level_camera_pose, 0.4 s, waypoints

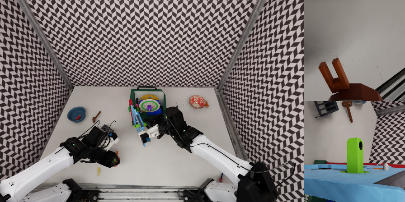R -25 644 395, -76 45 48, -21 -86 46, 20. L -184 767 255, 46 88 5, 82 -41 -39, 48. Camera 870, 0 77 64, 100 0 0
R494661349424545548479414546020 L454692314546588505582459461048

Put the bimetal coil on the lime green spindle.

R494661349424545548479414546000 L458679321576563515563431464006
